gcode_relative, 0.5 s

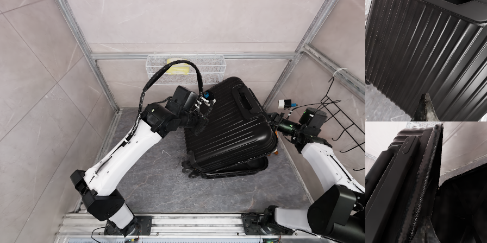R 391 -286 315, 68 72 -15, 27 -43 -86, 0. L 317 -18 365, 46 -60 -65, -79 -62 2, 0. Camera -48 63 802, 64 0 -77, 0 -100 0

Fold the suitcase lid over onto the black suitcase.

T1 G91 G1 X4.5 Y-33.4 Z-57.9 A-0.4 B-0.7 C-0.3 S0.0
T2 G91 G1 X-29.4 Y24.7 Z-21.8 A3.6 B2.9 C-8.7 S0.0
